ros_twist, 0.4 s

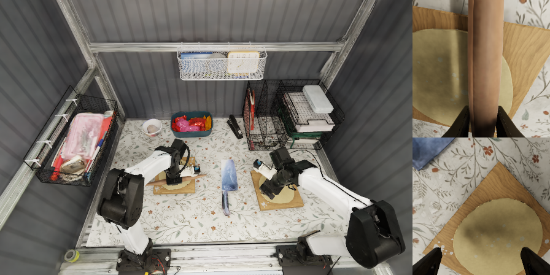R 262 -219 84, 27 9 -96, 70 -70 13, 88. L 311 206 52, 12 5 -99, -98 -15 -13, 27. Camera -117 65 882, 63 -1 -77, -2 -100 -1

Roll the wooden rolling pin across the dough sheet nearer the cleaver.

right_twist: {linear: {x: 0.000, y: 0.000, z: 0.000}, angular: {x: 0.00, y: 0.00, z: 0.00}}
right_gripper: {position: 0.088}
left_twist: {linear: {x: 0.003, y: 0.016, z: -0.024}, angular: {x: 0.00, y: -0.02, z: -0.13}}
left_gripper: {position: 0.016}
